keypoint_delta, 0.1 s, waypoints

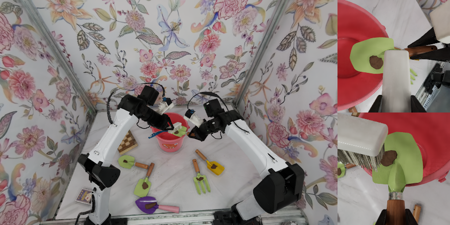R 97 603 402, -57 79 23, 58 18 79, 22. L -16 540 404, 63 77 10, 66 -47 -59, 33. Camera 822, -2 73 68, 100 3 0

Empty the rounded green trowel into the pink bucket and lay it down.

R499483501507497529482487494 L498498498488506516534476478
